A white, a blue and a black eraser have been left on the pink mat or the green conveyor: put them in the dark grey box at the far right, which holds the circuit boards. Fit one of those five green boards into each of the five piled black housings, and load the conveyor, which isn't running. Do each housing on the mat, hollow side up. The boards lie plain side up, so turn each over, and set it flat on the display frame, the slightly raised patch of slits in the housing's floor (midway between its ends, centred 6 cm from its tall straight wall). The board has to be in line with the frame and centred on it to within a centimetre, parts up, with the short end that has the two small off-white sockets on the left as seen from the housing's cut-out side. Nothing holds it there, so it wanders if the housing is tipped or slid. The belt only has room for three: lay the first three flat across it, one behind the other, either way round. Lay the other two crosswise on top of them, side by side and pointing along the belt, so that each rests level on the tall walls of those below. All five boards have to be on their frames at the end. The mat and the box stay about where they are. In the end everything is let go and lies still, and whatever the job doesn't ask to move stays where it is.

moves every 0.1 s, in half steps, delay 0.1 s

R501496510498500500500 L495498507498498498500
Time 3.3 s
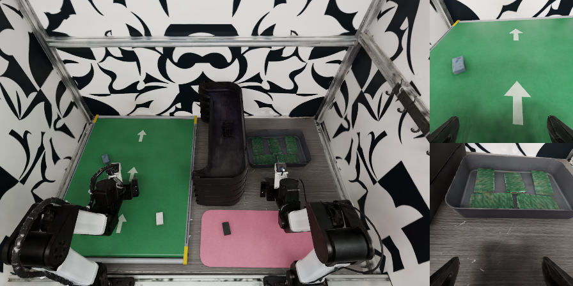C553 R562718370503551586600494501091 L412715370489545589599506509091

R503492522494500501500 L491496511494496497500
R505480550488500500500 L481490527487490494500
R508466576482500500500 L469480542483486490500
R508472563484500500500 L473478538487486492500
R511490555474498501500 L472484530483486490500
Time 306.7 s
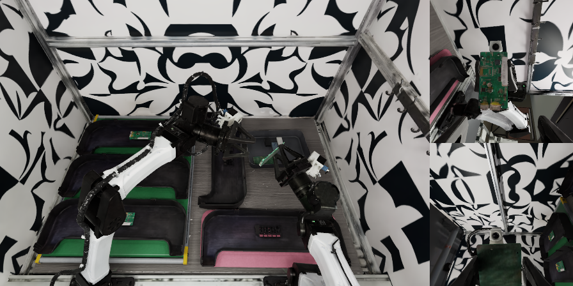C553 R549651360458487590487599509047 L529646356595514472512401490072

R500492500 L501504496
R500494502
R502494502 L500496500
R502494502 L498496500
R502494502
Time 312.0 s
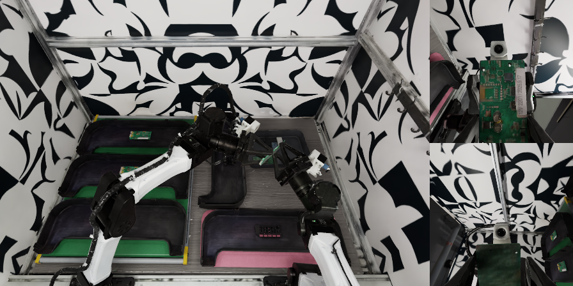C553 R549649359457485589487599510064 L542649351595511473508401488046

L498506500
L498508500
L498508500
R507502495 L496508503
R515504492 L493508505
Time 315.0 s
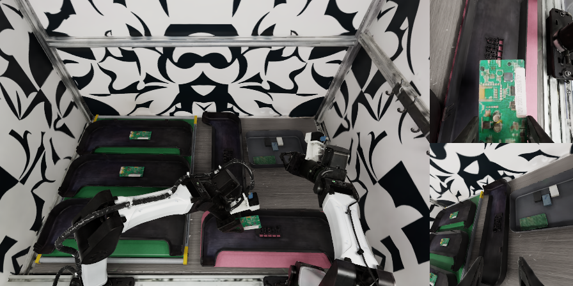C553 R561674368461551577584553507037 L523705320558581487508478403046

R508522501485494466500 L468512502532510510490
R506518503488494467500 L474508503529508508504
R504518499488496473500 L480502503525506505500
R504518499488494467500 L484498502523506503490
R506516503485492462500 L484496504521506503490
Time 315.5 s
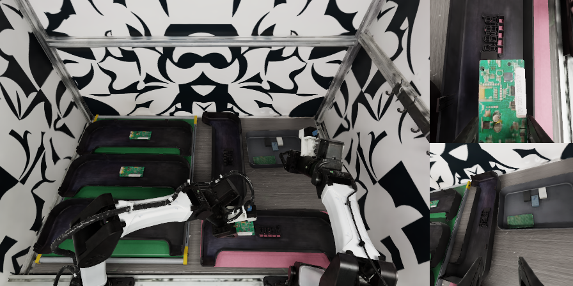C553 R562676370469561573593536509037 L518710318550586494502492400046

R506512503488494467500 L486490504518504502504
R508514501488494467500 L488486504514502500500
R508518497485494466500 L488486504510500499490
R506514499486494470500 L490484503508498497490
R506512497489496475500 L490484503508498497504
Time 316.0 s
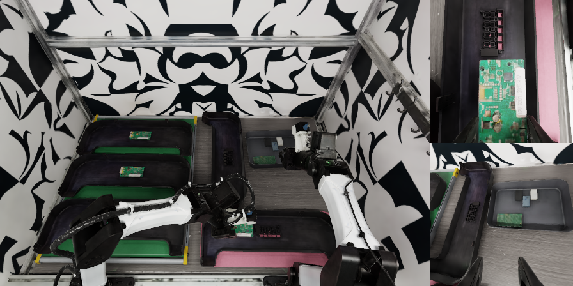C553 R562676373478569569598517514037 L518712318548587497499498400046

R507514493490498485500 L490484503508498497500
R505514489491500491500 L492484503506498497490
R501510492491500495500 L498490502
R499508494494500497500 L498500500502500500504
R497506494 L498504500
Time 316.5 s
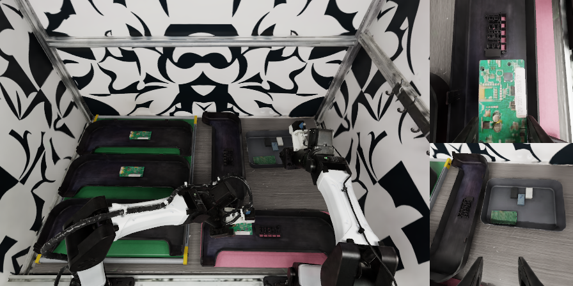C553 R564676373483573567598509515037 L517709319550587501500501400046

R497506494 L498504498500500502490
R499506496
L500502498498500500504
hold
L500500500498500500490
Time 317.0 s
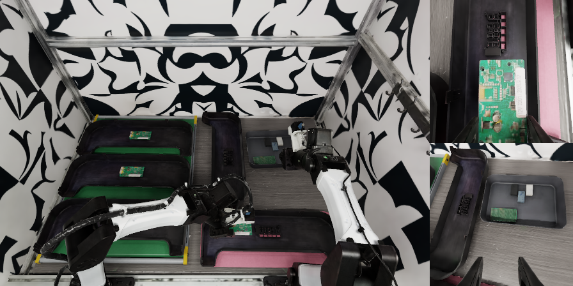C553 R563678372484574565599509515037 L517709319550587501500501400046

hold
L500502500498500500504
L512506502
L525510503498500500490
L551518505
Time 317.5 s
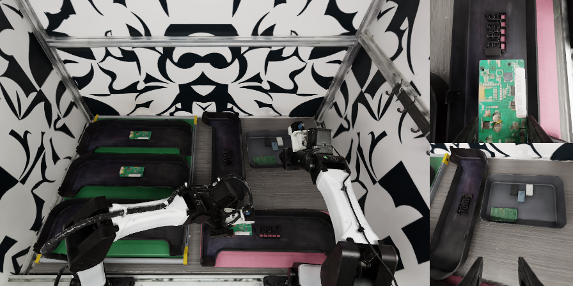C553 R563678372484575565599509515037 L517709319550587501500501400046

L576528508498502498504
L573532506
L574534508498500498490
L580534510
L588532512497498496504
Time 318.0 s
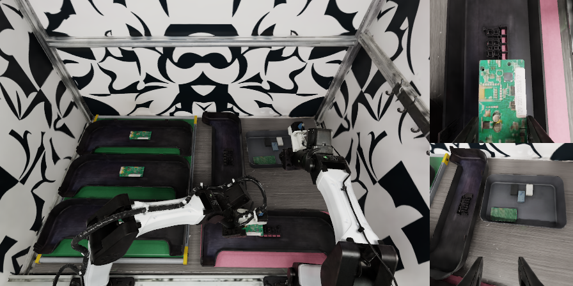C553 R563678372484575565599509515037 L528714320550587500497501400046

L568528509
L553530507496498501490
L545530506
L547532506496496501504
L538536499
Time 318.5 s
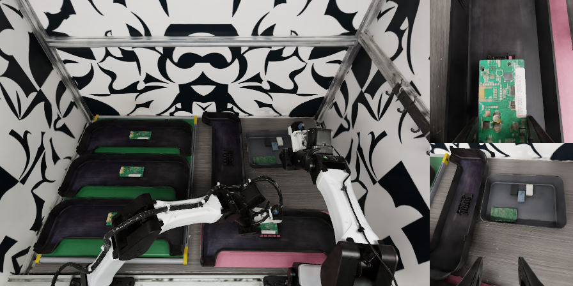C553 R563678372484575565599509515037 L541717322552585500497502400046

L528538496497498504490
L522536497
L516534500497498504504
L514534500
L512534500497496504490
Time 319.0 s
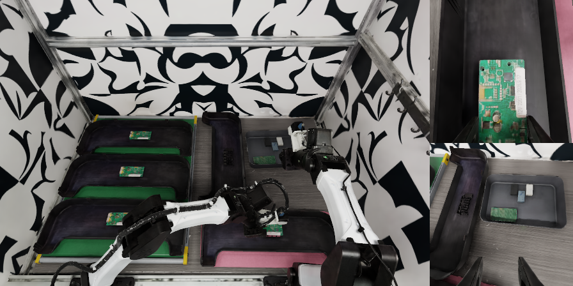C553 R563678372484575565599509515037 L545720322552585499496501400046

L510536499
L510532499498496502504
L510528499
L510526501500498500490
L508526501
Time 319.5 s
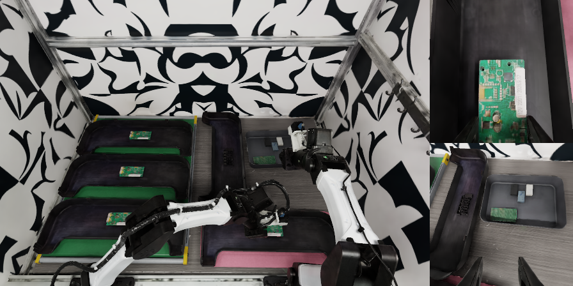C553 R563678372484574565599509515037 L546722322552585499497500400046

L504528501498498502504
L504528499
L502528500499498504490
L502524500
L504512501498498502504
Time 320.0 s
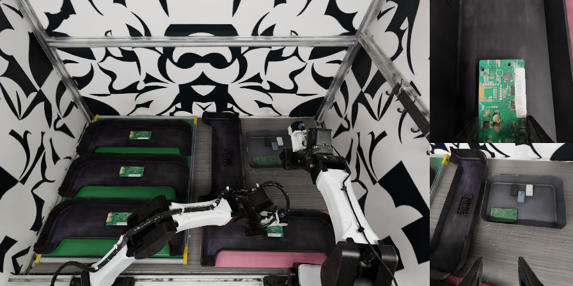C553 R563677372484574565599509515037 L546725322551586498497500400046

L506498501
L506492503502498498490
L504492501
L500494502500500500504
L500494502
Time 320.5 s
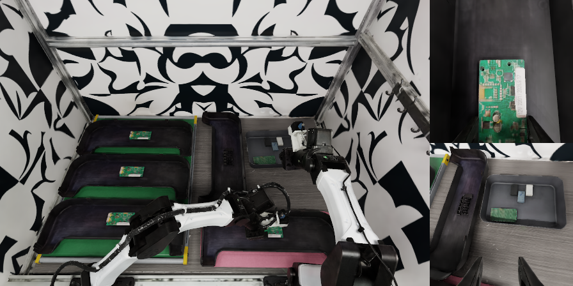C553 R563677372484574565599509515037 L547726322551586499498500400046

L500496502500500500490
hold
L496502499500500500504
L496502499
L496502499500500502490
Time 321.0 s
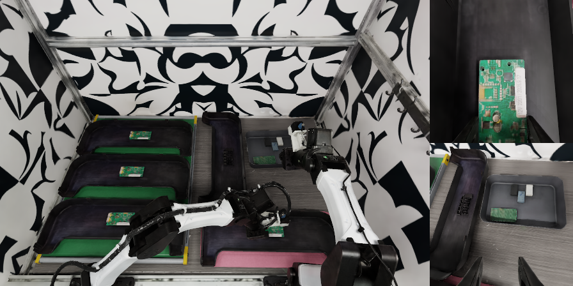C553 R563677372484574565599509515037 L547725322551586499498500400046

L494502499500500502514
L496502499500500502515
L496502501500500500511
L496502499
L496502499
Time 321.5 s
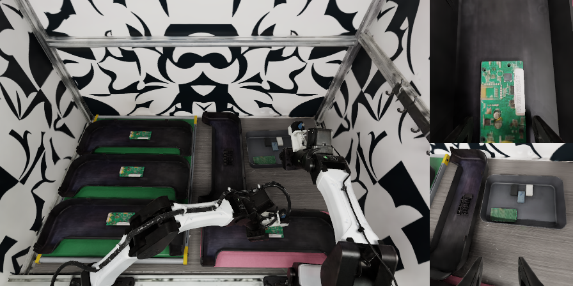C553 R563677372484574565599509515037 L547726322551586499498500400060

hold
L500490502
L502482502
L502468502
L502454502
L503428504
L505404505
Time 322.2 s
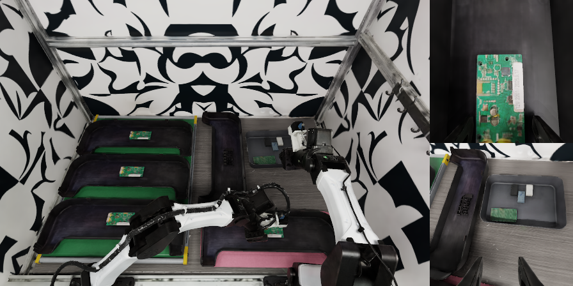C553 R563677372484574565598509515037 L546727321549587498498499400060

L509386519501500492500
L506384533499500492500
L504412546497500492482
L497442551493500495482
L490474546492502499490
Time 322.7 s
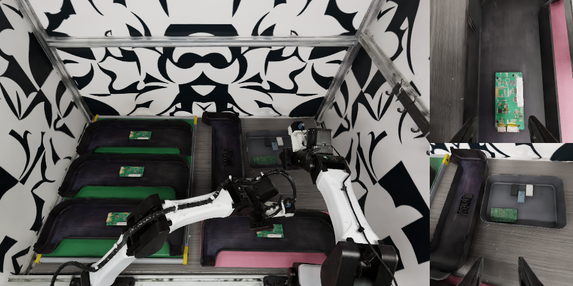C553 R563677372483574565598509515037 L549710326554584500499500400047

L492496529492504503500
L496516517490506503494
L497528510491506505494
L497530510491506505500
L500522512492506503500
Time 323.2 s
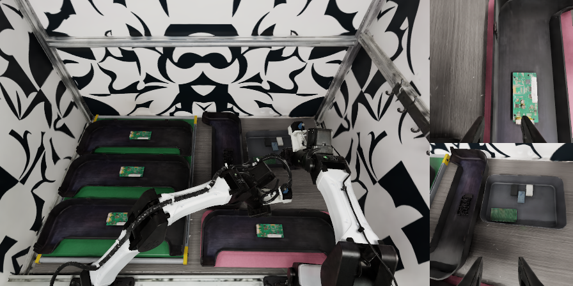C553 R563677372483574565598509515037 L548707333554584499501498400037

L500516518494504501500
L500512514496504499500
L502514512496504499500
L501518508496504501500
L503518506496504501500
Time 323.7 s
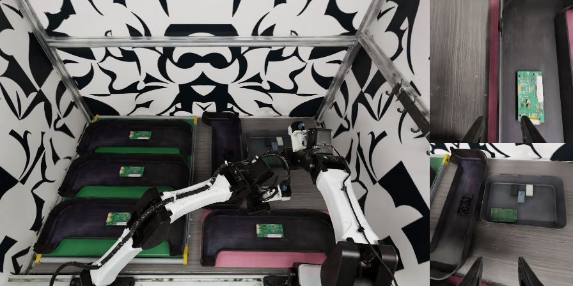C553 R563677372483574565598509515037 L548708336554584498501497400037

L503518506496504501500
L505514505496504499500
L505510505496504499500
L505510505
L504510503
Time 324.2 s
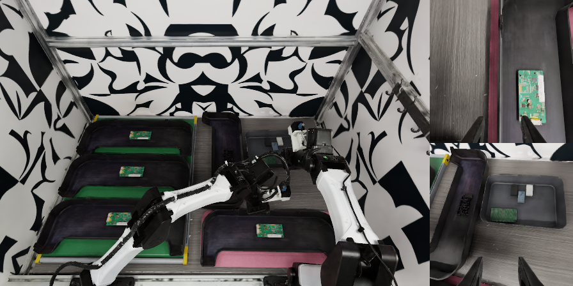C553 R563677372483574565598509515037 L548709336554584498500497400037

L500510502
L498508500
hold
hold
hold
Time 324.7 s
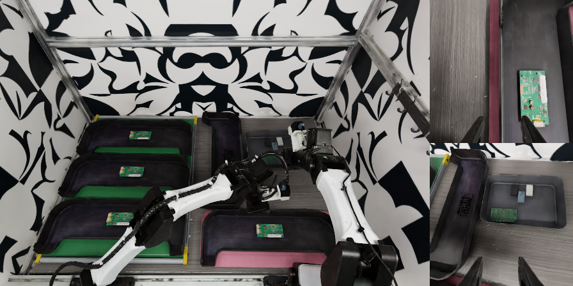C553 R563677372483574565598509515037 L548710337554584495499495400037

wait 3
L502504500
L504508499
L506518501
L510530503
L513536504
L515536504
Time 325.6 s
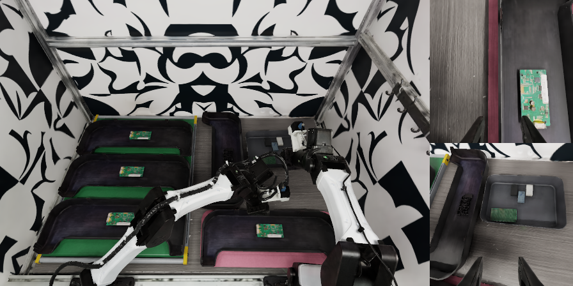C553 R563677372483574565598509515037 L548713337553585495499495400037

L515530504
L512518502
L508520501
L506522499
L502530500
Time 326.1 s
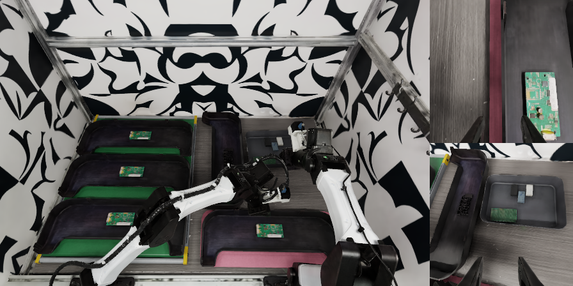C553 R563677372483574565598509515037 L550716338554584495498495400037

L500532498
L499534496
L499532496
L499526496
L500522498
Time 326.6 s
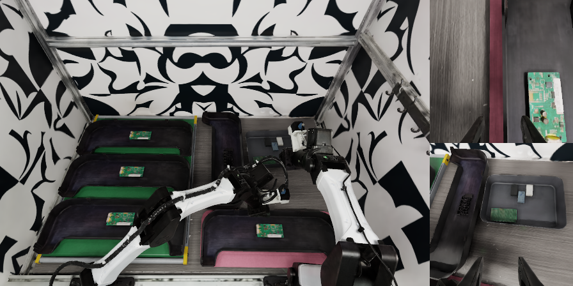C553 R563677372483574565598509515037 L550719338554584495498496400037

L499518496
L499518496
L499518496
L499518496
L497516496
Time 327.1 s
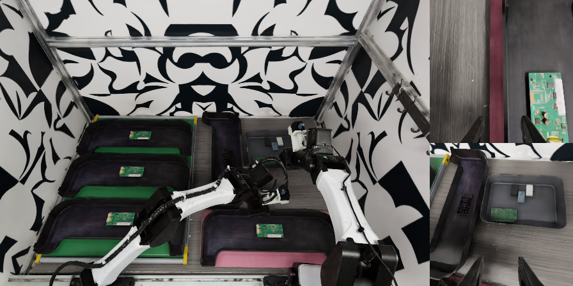C553 R563677372483574565598509515037 L550720338554584496498496400037

L498512498
L500504500
hold
L502496502
hold
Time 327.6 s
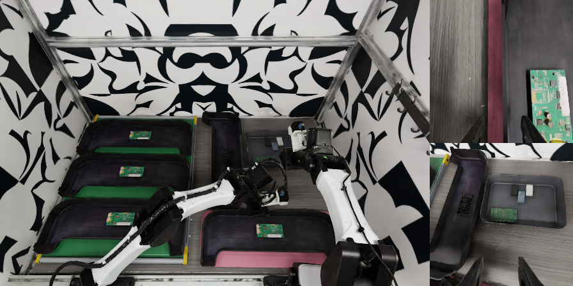C553 R563677372483574565598509515037 L550722337554584495498495400037

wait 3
L500498502500498500464
L500498502500498500464
L500498502500498500486
L501498506
L501498506
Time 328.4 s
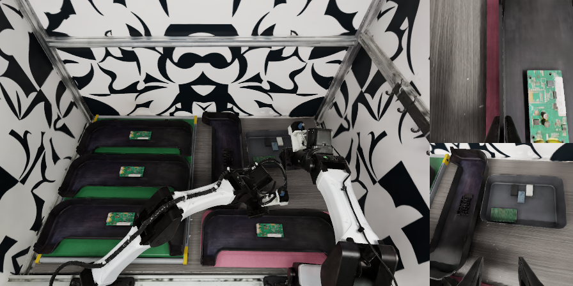C553 R563677372483574565598509515037 L550722337554584494498494400004

L501498506
L501494504
L501490504
L501480504
L501470504
L501460504
L501450504
L504448501498500498497
L508448497496502497497
